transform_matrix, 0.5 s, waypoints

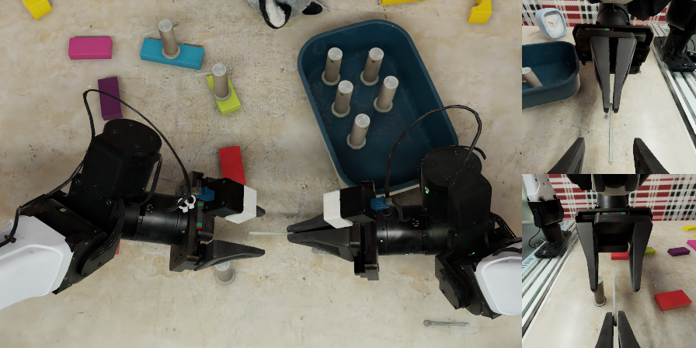R 212 -41 104, 2 98 -20, 100 -2 0, 3. L 214 13 104, -2 -91 -42, -100 2 0, 43. Camera -2 0 853, 36 0 -93, 0 -100 0
right matrix: 0.005 1.000 0.019 0.212 0.197 -0.020 0.980 -0.041 0.980 -0.001 -0.197 0.104; gripper: 0.003
left matrix: -0.007 -1.000 -0.019 0.214 -0.422 0.020 -0.907 0.013 0.907 0.002 -0.422 0.104; gripper: 0.043

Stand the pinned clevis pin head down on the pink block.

right matrix: -0.034 0.999 0.034 0.204 0.185 -0.028 0.982 -0.038 0.982 0.040 -0.184 0.092; gripper: 0.000
left matrix: -0.008 -1.000 -0.024 0.191 -0.424 0.025 -0.905 0.038 0.906 0.003 -0.424 0.072; gripper: 0.044
